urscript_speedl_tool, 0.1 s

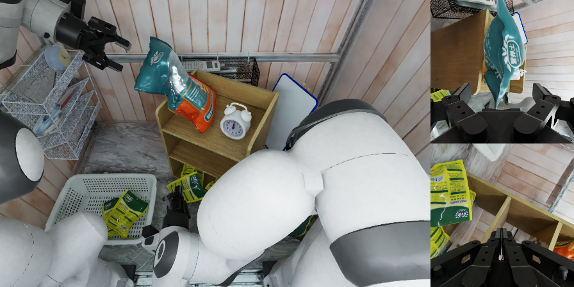R -117 683 354, -6 23 97, -44 -88 18, 1. L -252 349 588, 84 55 0, 54 -83 -17, 85. Camera 890, 0 78 63, 100 0 0

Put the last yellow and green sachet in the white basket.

speedl(in_tool([0.029, -0.047, 0.015, -0.02, 0.05, -0.67]), a=5) # right
rq_move(254) # right
speedl(in_tool([0.000, 0.000, 0.000, 0.00, 0.00, 0.00]), a=5) # left
rq_move(0) # left
